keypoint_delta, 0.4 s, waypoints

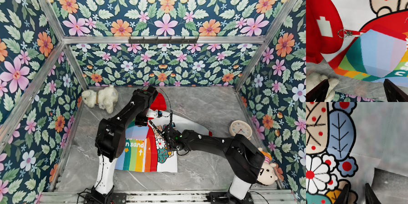R 117 877 367, -5 94 35, 99 -1 16, 26. L -77 792 492, -21 96 16, 3 17 -98, 86. Camera 902, 0 79 61, 100 0 0

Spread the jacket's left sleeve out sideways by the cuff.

R500500500526500505474500496 L522522493467481473471509467
